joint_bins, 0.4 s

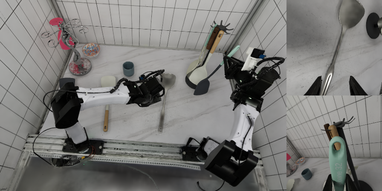R joints -29 57 48 9 -50 18, 334 -341 349, 93 36 -1, 34 -89 -31, 17. L joints -60 95 70 -32 -13 -76, 242 -43 129, 46 -36 -81, 21 -85 49, 44. Camera -190 8 867, 51 1 -86, 6 -100 3

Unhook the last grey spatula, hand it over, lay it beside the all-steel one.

205 116 116 128 243 169 0 124 104 92 173 102 107 120
